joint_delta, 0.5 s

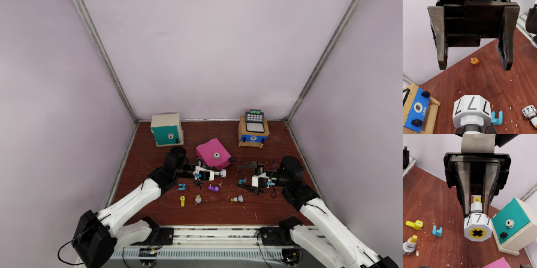R joints 22 45 33 -1 -61 -46, 174 -85 266, 15 98 -11, 83 -6 56, 66. L joints -37 65 45 0 49 50, 191 5 261, 4 -97 -22, -83 9 -55, 17. Camera -112 59 873, 64 1 -77, 0 -100 -2

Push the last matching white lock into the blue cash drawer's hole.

R501495510504516505501 L502493497521509497484
